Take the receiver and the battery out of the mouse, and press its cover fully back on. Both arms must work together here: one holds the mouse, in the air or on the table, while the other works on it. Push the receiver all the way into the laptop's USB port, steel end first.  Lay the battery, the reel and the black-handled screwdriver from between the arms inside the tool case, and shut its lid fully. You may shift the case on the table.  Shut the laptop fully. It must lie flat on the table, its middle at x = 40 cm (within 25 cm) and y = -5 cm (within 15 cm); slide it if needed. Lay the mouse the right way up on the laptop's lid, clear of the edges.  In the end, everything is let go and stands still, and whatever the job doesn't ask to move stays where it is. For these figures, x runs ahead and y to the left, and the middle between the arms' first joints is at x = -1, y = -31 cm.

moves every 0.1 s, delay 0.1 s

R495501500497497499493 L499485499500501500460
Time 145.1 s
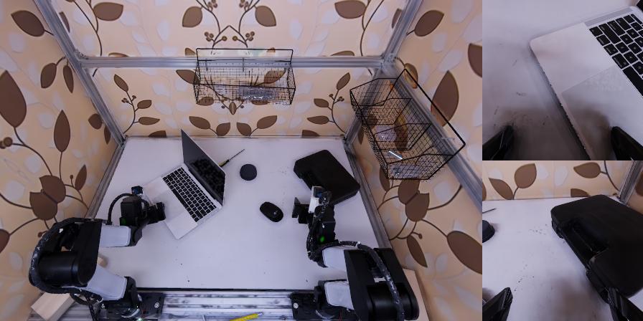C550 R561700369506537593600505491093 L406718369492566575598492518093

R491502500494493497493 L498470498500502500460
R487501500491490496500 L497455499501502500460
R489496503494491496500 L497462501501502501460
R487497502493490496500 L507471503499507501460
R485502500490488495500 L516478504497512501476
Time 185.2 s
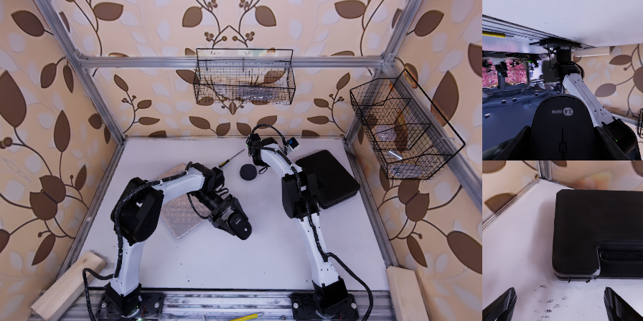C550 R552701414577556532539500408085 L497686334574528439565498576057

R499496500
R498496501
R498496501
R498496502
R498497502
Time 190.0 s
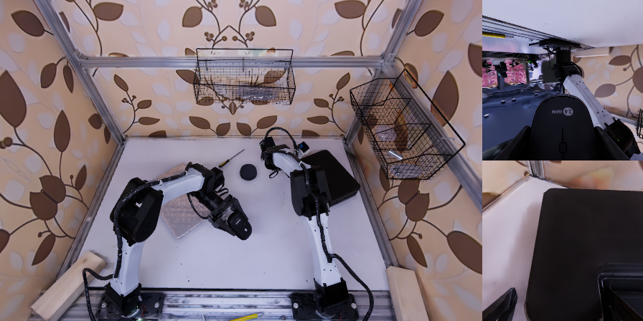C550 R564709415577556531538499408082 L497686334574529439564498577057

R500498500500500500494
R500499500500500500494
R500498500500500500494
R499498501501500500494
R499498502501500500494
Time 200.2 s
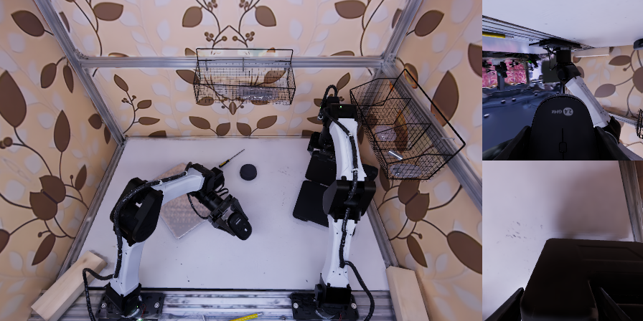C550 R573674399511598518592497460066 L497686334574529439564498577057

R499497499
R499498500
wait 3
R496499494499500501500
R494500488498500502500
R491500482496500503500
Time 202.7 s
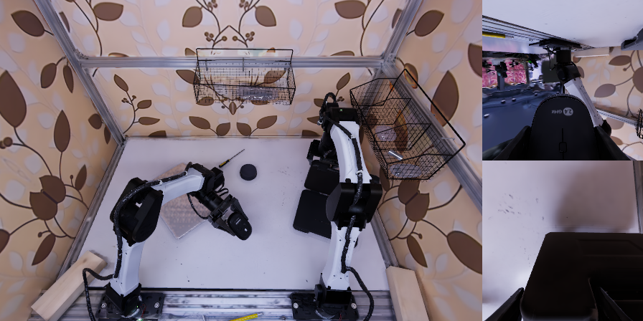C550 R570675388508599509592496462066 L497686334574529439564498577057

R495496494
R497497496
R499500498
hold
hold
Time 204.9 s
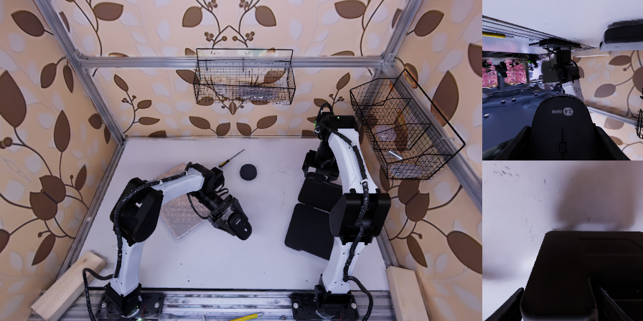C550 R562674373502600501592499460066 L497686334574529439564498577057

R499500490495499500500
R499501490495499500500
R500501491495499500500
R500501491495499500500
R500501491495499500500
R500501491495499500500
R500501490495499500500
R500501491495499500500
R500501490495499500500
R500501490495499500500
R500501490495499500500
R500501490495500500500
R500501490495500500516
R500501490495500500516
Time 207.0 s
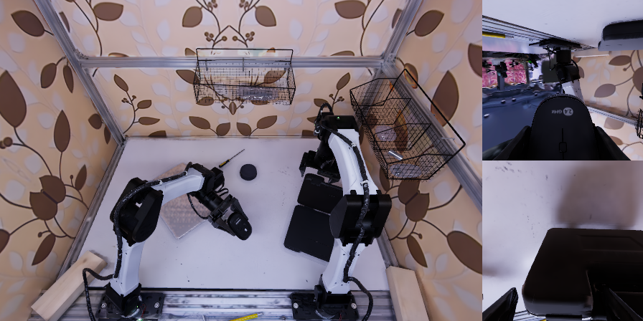C550 R561673372501600501592500460081 L497686334574529439564498577057

R502480494510500494500
R503479498512501494500 L495500501
R503481503513501494500 L490500501
R501489501510502495500 L485500501
R498496498509502497500 L482500503
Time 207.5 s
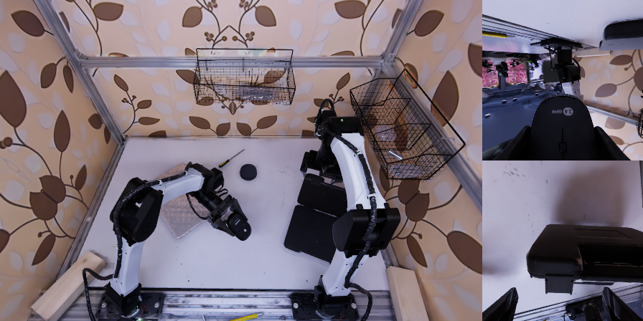C550 R561665367506599509592498462081 L496686334574529439565497576057

R492499488507502498500 L483501503
R488499482508502499500 L484502501
R486497483510502499500 L486503500
R481499486512497500495 L486504501
R475502491514493500495 L485505501
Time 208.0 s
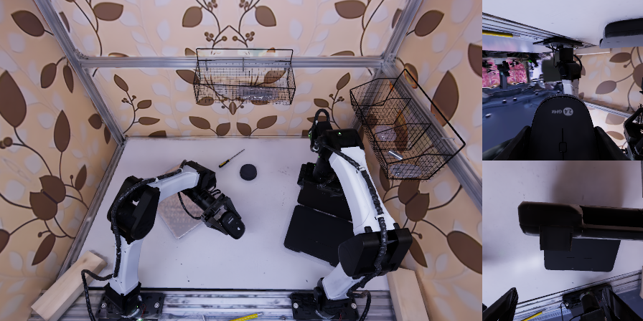C550 R556664353508599508593495464080 L491685335574528439564496577057

R476504500514492500495 L486506501498501503490
R471505509517488501495 L485506501498501503490
R466505517520485503495 L484507501498501503490
R458506519523481504495 L487507501498501503490
R453504523526479507495 L491508501497501503490
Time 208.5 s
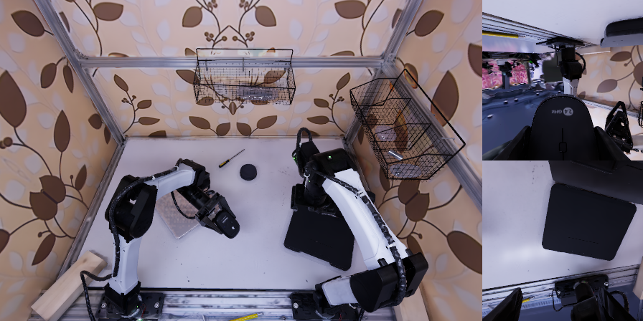C550 R547667338509599508598492482071 L486684335575528440564494577057

R450503525527478508495 L495508499497501503490
R448502526527478510495 L496509500496501503490
R445501526527478511495 L496509500496501503490
R442500525527478512500 L497509501496501503490
R439498524526478514500 L497508501497500503490
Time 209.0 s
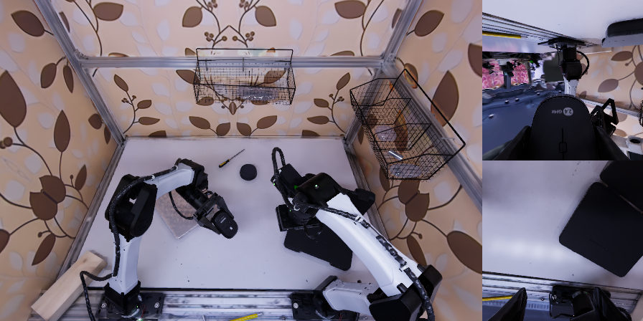C550 R534672330503598520599494514063 L485685335574528439565495576057

R437497522525478515500 L498503501498500502490
R435496520525478517500
R432496518524478518500
R430494516523478520500
R427493515522478521500
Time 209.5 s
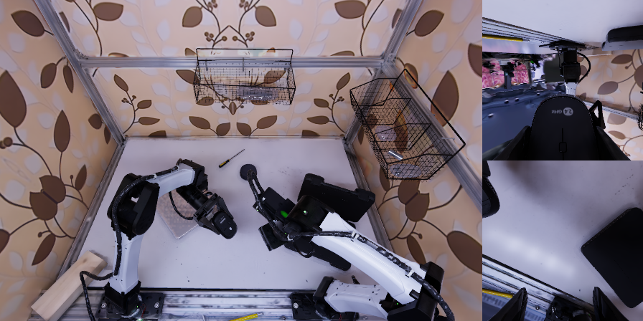C550 R521677323491595528589495545062 L485686336573529438565496576057

R426493514521478522500 L499499498
R427492514520480523500
R435489517518485523500
R440491523516490522500
R445493527514494521500
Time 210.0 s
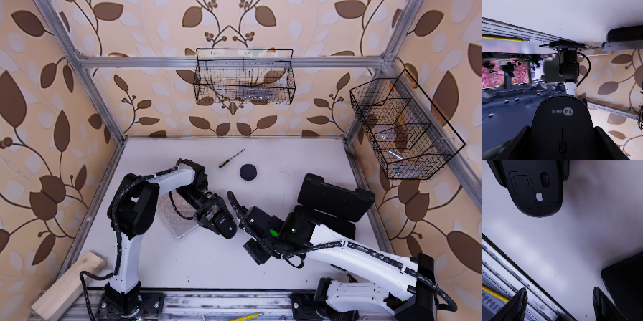C550 R508682319477592532574495567062 L485686336573529438565496576057

R447495527513496520500
R451495525511497519500
R453492525511498519500
R455490524511498518500
R457491524510499518500
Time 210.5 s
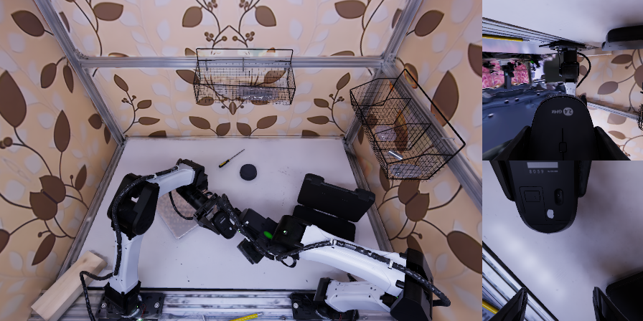C550 R503686321474591533571495570062 L485686336573529438565496576057

R459492523510499518500 L499499498
R460492523509500518500
R460492523509500517500
R461489523509500517500
R462488521509499517500
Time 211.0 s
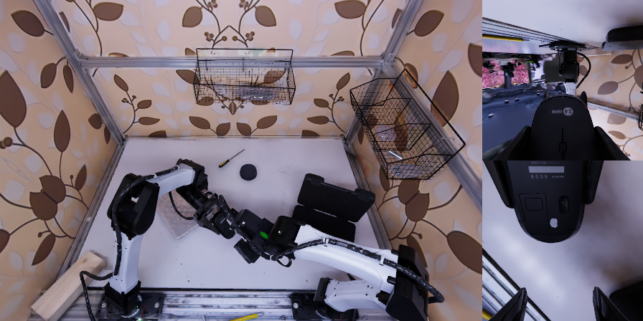C550 R500689323473590534571495570062 L485686336573529438565496576057

R464485520509499518500
R465485520509499518500
R465486519509500517500
R466485519509500517500
R467484519509500517500
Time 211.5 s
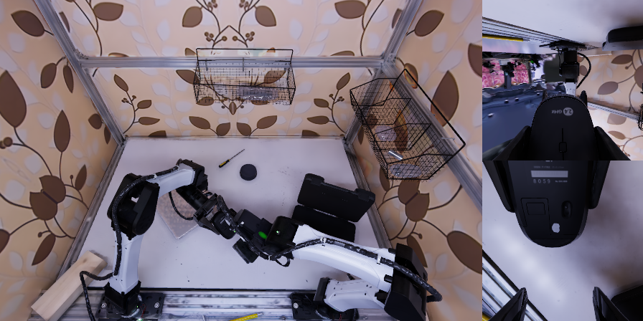C550 R499690323472590534570495571062 L485686335573528438565496576057

R469483518509500516500
R471483517508500515500
R473483515507500514500
R477484513506500513500
R480485510506500511500
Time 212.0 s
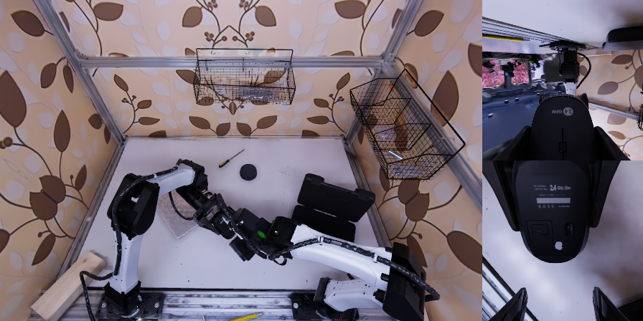C550 R496689325467587536571497571062 L485686335573528438565496576057

R484488508505500509500
R488490506504500507500
R491493504503500505500
R495495502502500503500
R498497501
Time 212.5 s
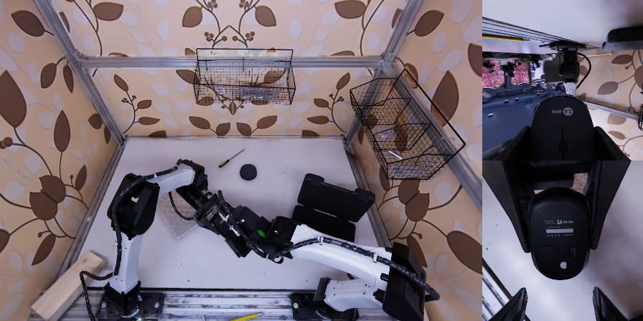C550 R491686328460583540571500571062 L485686335573528438565496576057

hold
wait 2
R499503502499503501500
R497505504498505502500
R495506505498506502500
R494508506498505502500
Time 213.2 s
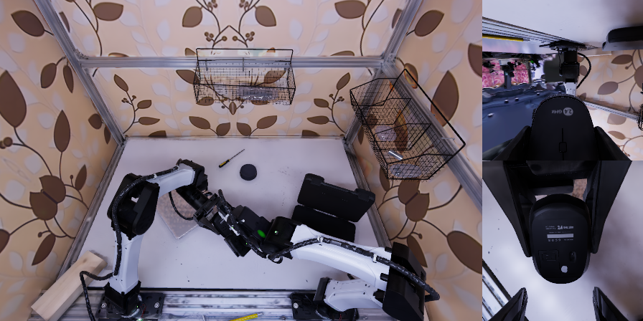C550 R490686328459582540572501570062 L485686335573528438565496576057

R495509506498504501500
R495510506499503500500
R496509506
R497507505
R499505504
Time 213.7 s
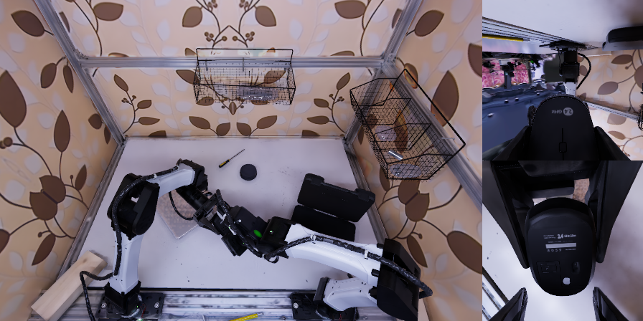C550 R488689329459582540573503568062 L485686335573528438565496576057

R500504504
R500504504
R501504503
R501504503
R501503502
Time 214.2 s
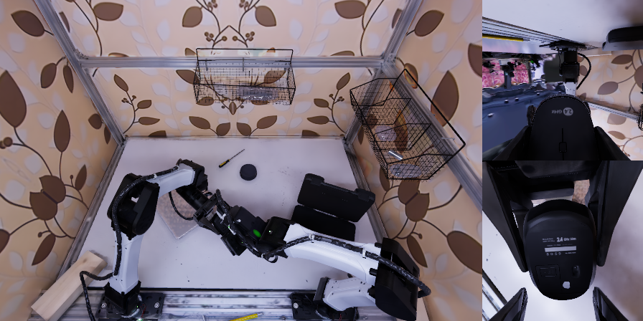C550 R488689330459582541573503568062 L485686335573528438565496576057

R501502502
hold
hold
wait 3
R500500500500500500495
R500500500500500500495
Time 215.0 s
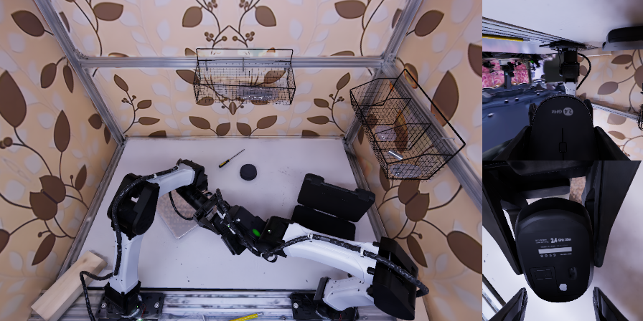C550 R488690330460582541574503567061 L485686335573528438565496576057

R500500500500500500495
R500500500500500500495
R500500500500500500495
R500500500500500500495
R500500500500500500495
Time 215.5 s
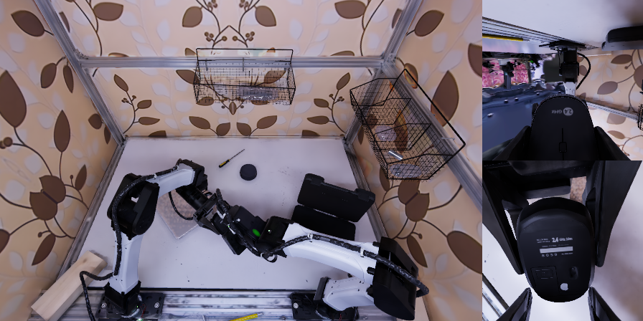C550 R488690330460582541574503567052 L485686336574528439565496576057

L500499498
L500499498
L500499498
L500499498
L500499498
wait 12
R501498499
R502497498
R503495497
R504493497
R505492496
R506490495
R507489494
R507488494
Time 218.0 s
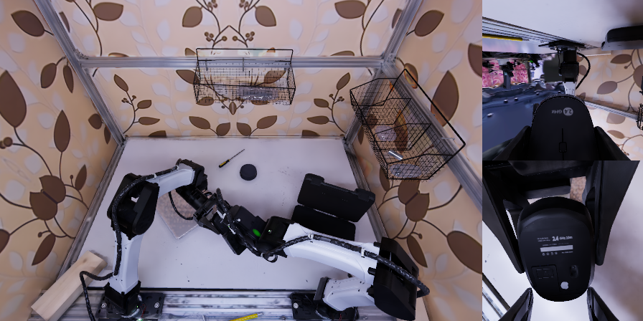C550 R488689330460582541574503567050 L485686336574528439565496576057

R509486493
R510484492
R510482491
R509480492
R505481494
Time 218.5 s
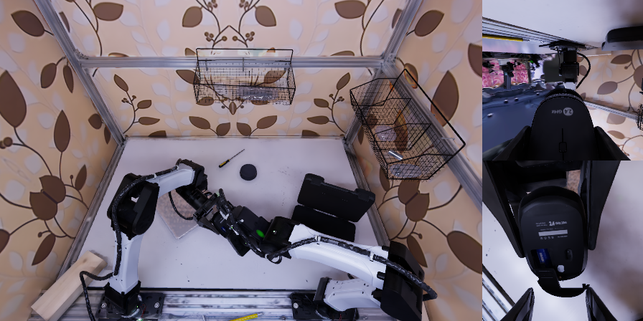C550 R492687328461583540575502566048 L484686336574529439565496576057

R502484496
R500500500500500500500
R500500500
hold
R499499499
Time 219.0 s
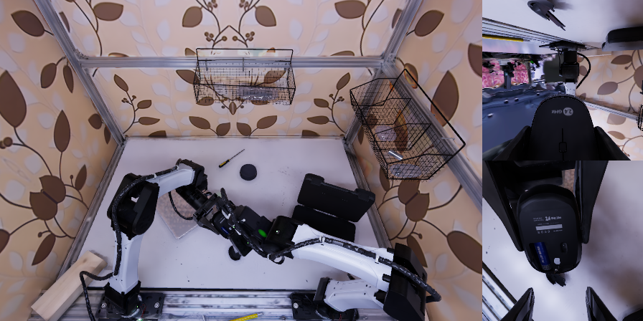C550 R493686328462583540575502566048 L484686336574529439565496576057

R499499499
R499499499
R498499499
R495499499501497500471
R492500499503494500471
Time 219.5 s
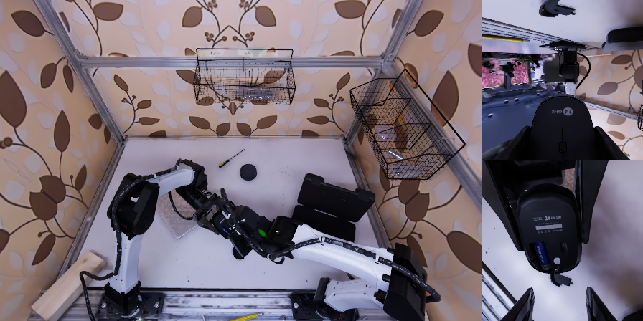C550 R493686328462583540575502566041 L484686336574529439565496576057

R489501499504493499485
R488501500504492499500
R489500499503493499500
R489499499504492499500
R488498499504491500500
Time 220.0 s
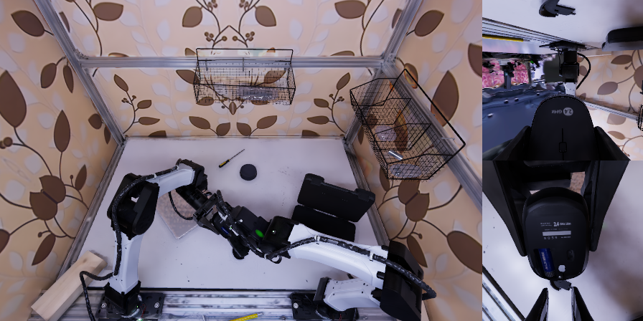C550 R491687328462583541572499570019 L484686336574529439565496576057

R489497499504492500500
R491497499503494500500
R493497498502496501500
R494497498501497501500
R495497498501497501500
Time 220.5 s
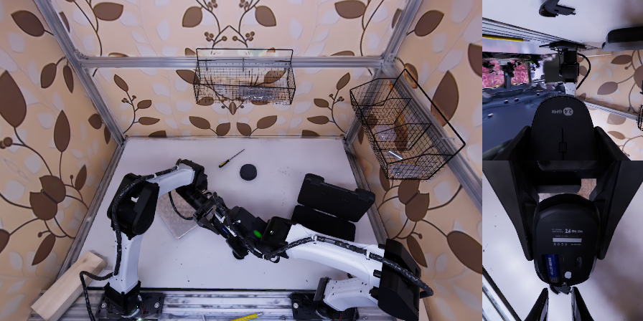C550 R489688328460582541568497573019 L484686336574529439565496576057

R495497498501497501500
R496497498
R496498499
R498498499
R498498499
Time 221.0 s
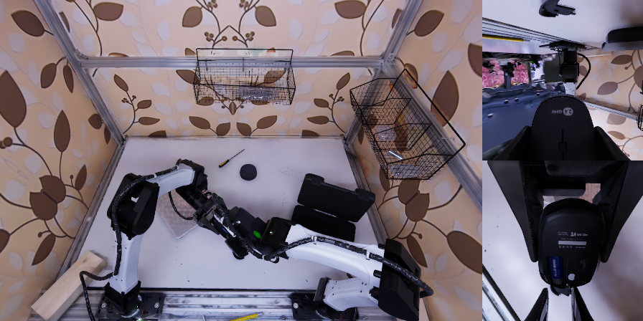C550 R488687328459582541567496574019 L484686336574529439565496576057

R499499499
hold
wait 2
R499500501
R498502502
R497504503
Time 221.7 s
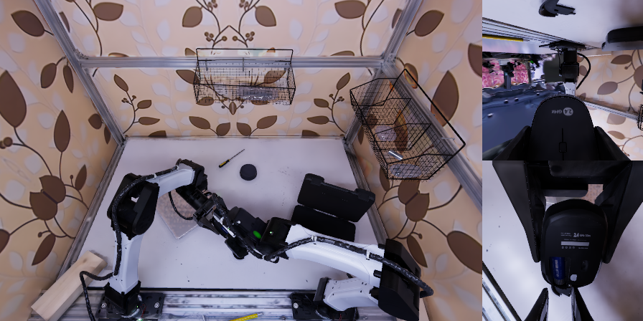C550 R488687328459582540566497575019 L484686336574529439565496576057

R497506503
R497507503
R498507503
R499508504
R498508504
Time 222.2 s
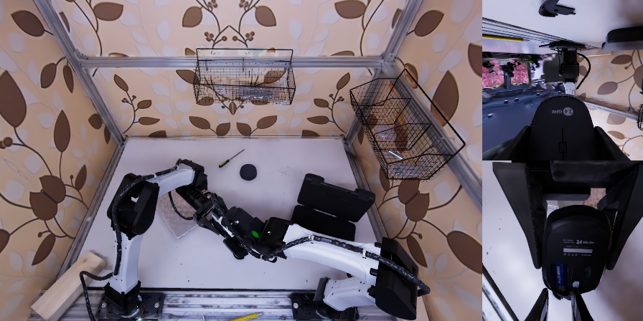C550 R487688328458581541566497575019 L484686336574529439565496576057

R496509505
R495509505 L500498499
R496508504 L501497499
R497506504 L502496498497499500490
R498505504 L502494498496499500490
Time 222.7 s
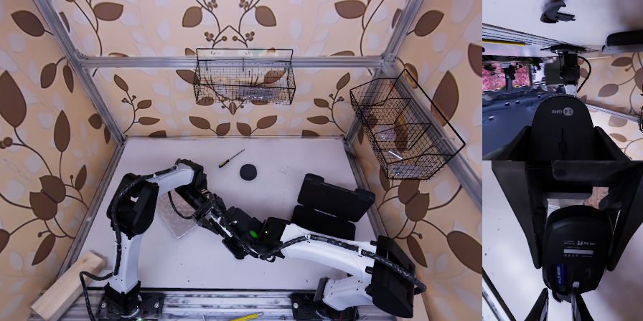C550 R486689329458581540566496575019 L484687336573531439565496575057

R498505503 L502495498496499500490
R498505503 L502495498496499500490
R498505504 L502495498496499500490
R498504504 L502494498496499500490
R498504503 L502494498496499500490
R497503503 L501493497496499500490
R497503502 L501493496496499500490
R497503502 L501493496496499500490
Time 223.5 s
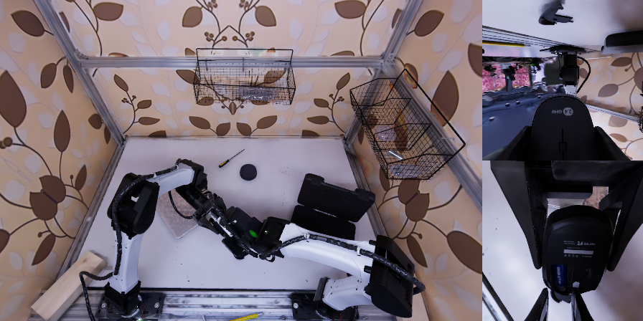C550 R486690329459582541566496575019 L484688337573531439565495575057

R497503502 L501493496496499500490
R497502502 L501493496496499500490
R497503502 L500493496496499500490
R497503502 L500493496496499501490
R497503502 L500493496496499501490
R497502502 L500493496496499501490
R497502502 L500494496496499500490
R497502502 L500494496496499500490
R497503501 L500494496496499500490
R497502501 L500494496496499500490
R497503501 L500494496496499500490
R497503501 L500494496496499500490
R498500500 L500494496496499500490
R499498499 L500494496496499501490
R501495498 L500494496496499501490
R502493497 L500494496496499500490
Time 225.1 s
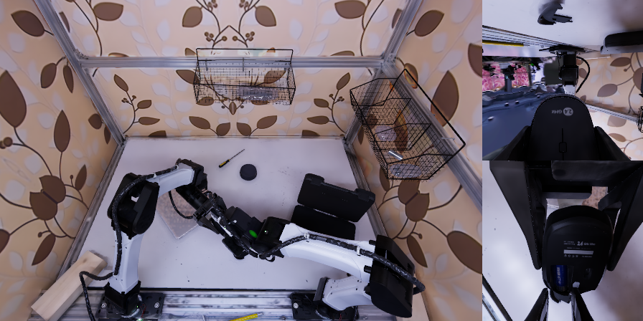C550 R486689330459582541566495575019 L484688337573531439565495576057

R501494497 L499494496497500500490
R500495497 L498496496
R499497497 L496497496498500502490
R498497498 L496497496498501502490
R498498498 L496498496498501502490
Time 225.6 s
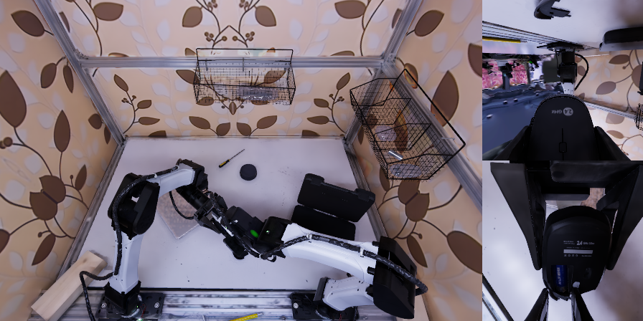C550 R487688330460582542566495575019 L485687337574528440564496577057

R498498498 L496498496498501503490
R498498498 L496498496498501503490
R498498498 L496498496498501503490
R498498498 L496498496498501503490
R498498498 L496498496498501503490
R499498498 L496498496498501503490
R499498498 L496498496497501503490
R499498498 L496498496497501503490
R498499498 L496499496497501503490
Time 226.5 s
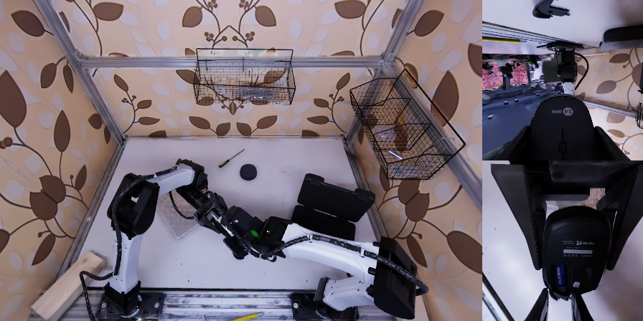C550 R487688330460581542566495575019 L485687337575528440564494576057

R498499498 L496499496496500504490
R501499498500499499500 L496499496496500504490
R505499498502497497500 L497499496496500504490
R505499498502497497500 L497499496495500504490
R505500498502498497500 L497500496495500503490
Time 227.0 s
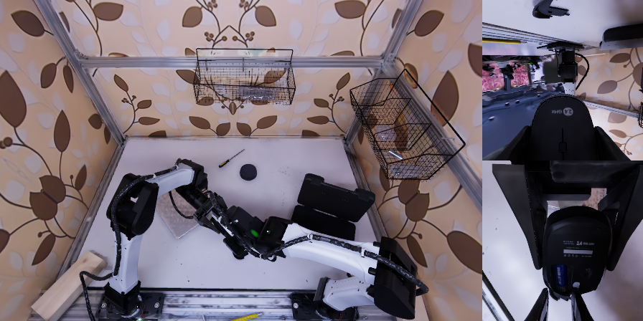C550 R487688329459581542565494576019 L485686337574529440564493576057

R505501498 L497500497495500503490
R505501498 L497501497495500503490
R505501498 L497500496495500503490
R505501498 L497500496495500503490
R505501498 L497500496495500503490
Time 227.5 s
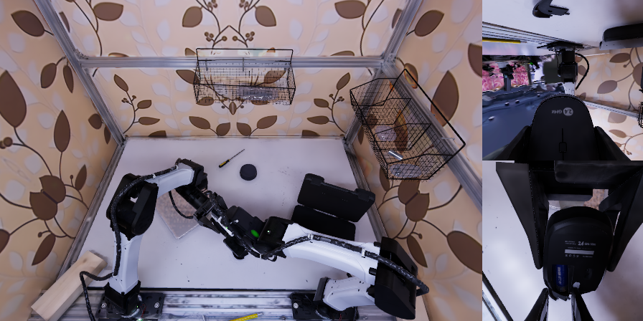C550 R487688329459581542564493576019 L485686336574529440564493576057

R505501498 L498500497495500503490
R505501498 L498500497496500503490
R505502499 L498501497496500503490
R505503499 L497501497497500503490
R504503499 L497502497497501503490
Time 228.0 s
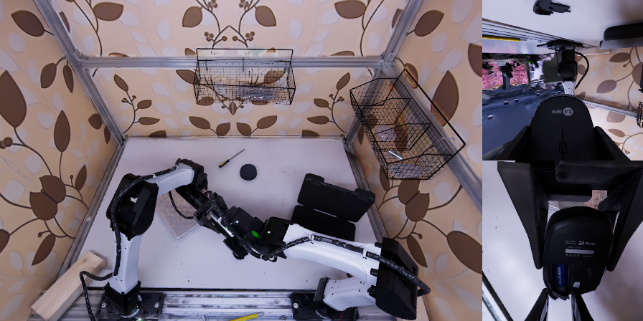C550 R487687329459581542564492576019 L485686336575528440564494577057

R504503499 L497502497497501503490
R503502499 L497502498498501503490
R501501500 L497502498498501503490
R498498501 L497503498
R496496502 L497503499
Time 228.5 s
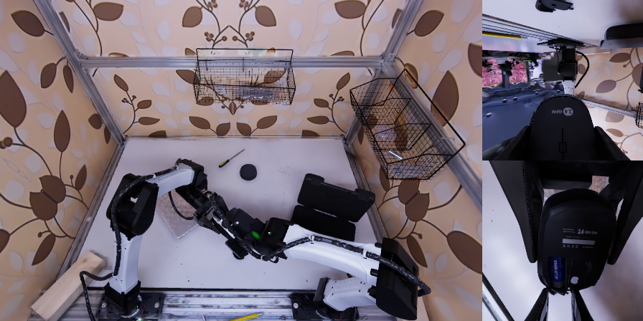C550 R489689328462583542564491576019 L485685336575527439564496577057

R497496502 L498503499
R496494501499500502500 L498503499
R496491501 L498503499
R495489500498499503500 L498503499
R494487499497499503500 L498502500
R494490499497499503500
R496493499498499503500
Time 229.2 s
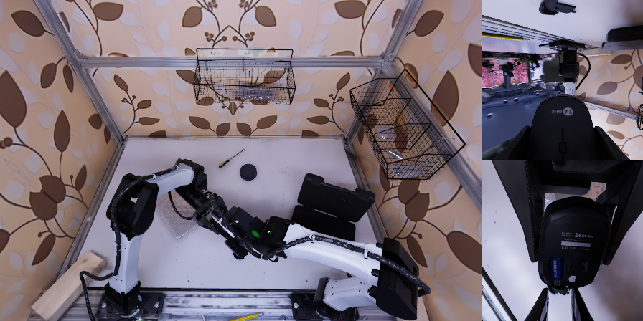C550 R488687328461582541564492577019 L484686335574529439565497576057

R497496499
R497496499
R498496500
R498496500
R498496500
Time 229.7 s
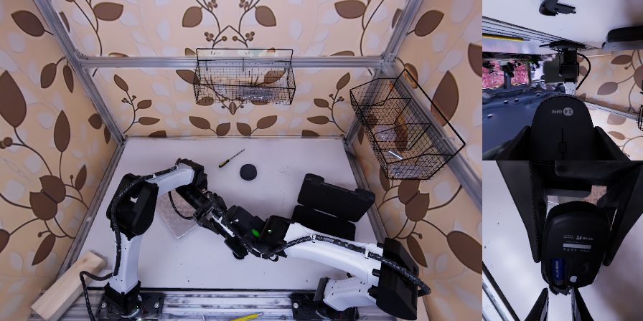C550 R488687328460582540563494577019 L484686336573529439565497576057

R498496500
R498496500
R499497500
hold
hold
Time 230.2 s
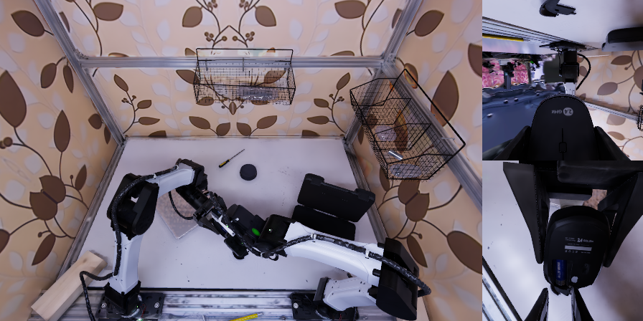C550 R487686328459582539563495577019 L484686336573529439565497576057

hold
R500500500500501500500
R500502500500502501500
R500504500
R501505500500503502500
R500506500
R501506500
R500507500
R501507500
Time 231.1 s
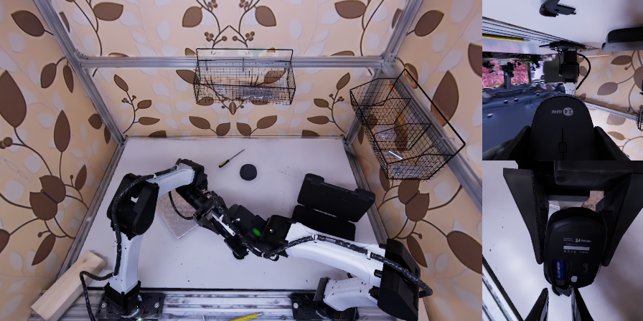C550 R487685328458582539565497576019 L484686336573529439565497576057

R501507500
R501506501
R500502501
hold
hold
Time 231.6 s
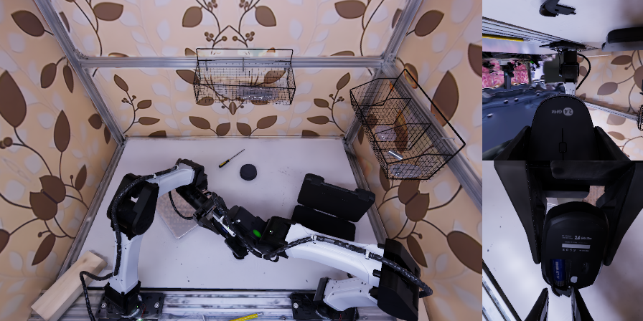C550 R488687328458582540565497576019 L484686336573529439565497576057

hold
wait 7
R500504500
R499506501
R498507502
R496507503
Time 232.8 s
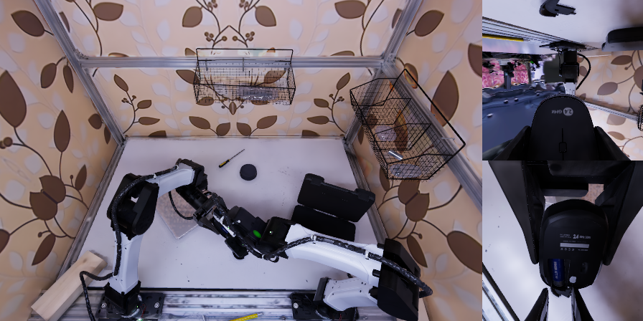C550 R488688328458582540566496575019 L484686336573529439565497576057

R494507503
R493508503
R493507504
R492505505
R492503505
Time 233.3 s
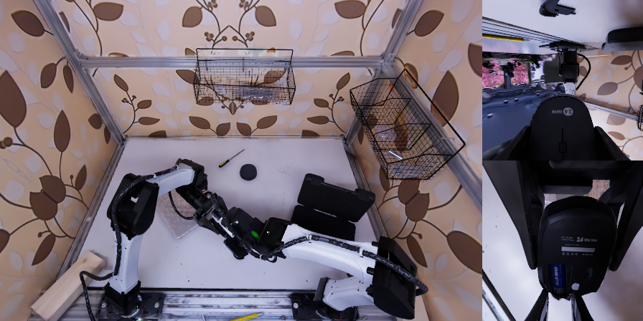C550 R487690329459582540566496575019 L484686336573529439565497576057

R493501505
R493500504 L500498499
R493500504 L500497499
R494500504 L500497499
R494500504 L500497499
R494499504 L501497499
R495498503 L501496498
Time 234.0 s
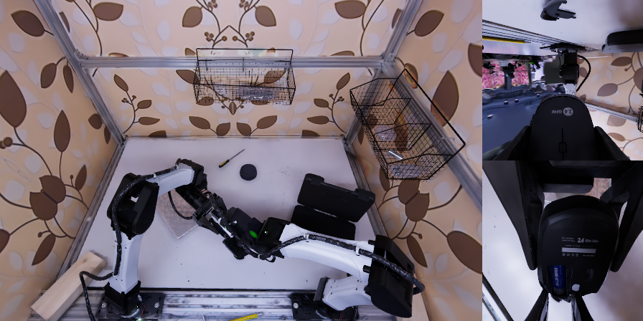C550 R486691329459582540566496575019 L484687336573530439565497576057

R495497503 L502496498
R496497502 L502495497497499499490
R496497502 L502495497497499499490
R496496501 L501495497497499500490
R496496501 L501495497497499500490
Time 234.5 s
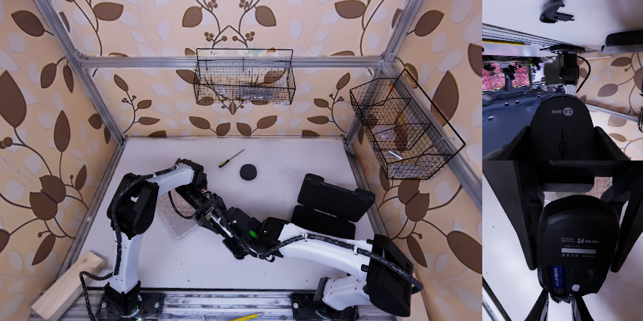C550 R486692330460583540566496575019 L484687336573531439565496576057

R496496501 L501495497497499500490
R496496501 L501495497497499500490
R496496501 L501495497497499500490
R496496502 L501495497497499500490
R496496502501499502495 L501495497497499500490
R496496502501500502495 L501495497497499500490
R496496501501499502492 L501495497497499500490
R495496501501499502493 L501495497497499500490
R495496500501499502494 L501494497497500500490
R496496501501500502495 L501494497
